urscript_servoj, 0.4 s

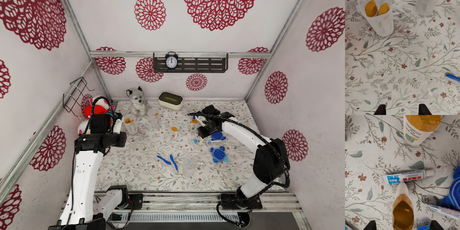R joints 24 97 76 -51 -2 -2, 343 -137 141, 31 16 -94, 47 -88 0, 48. L joints 3 57 67 -66 7 10, 239 302 260, 56 -8 -82, -14 -99 0, 31. Camera -130 53 879, 64 0 -77, 0 -100 0
servoj([0.4222, 1.6894, 1.3276, -0.8966, -0.0275, -0.0380]) # right
rq_move(123) # right
servoj([0.0538, 0.9930, 1.1672, -1.1578, 0.1192, 0.1659]) # left
rq_move(169) # left

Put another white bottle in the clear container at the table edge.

servoj([0.4204, 1.7206, 1.2737, -0.8236, -0.0317, -0.0424]) # right
rq_move(171) # left
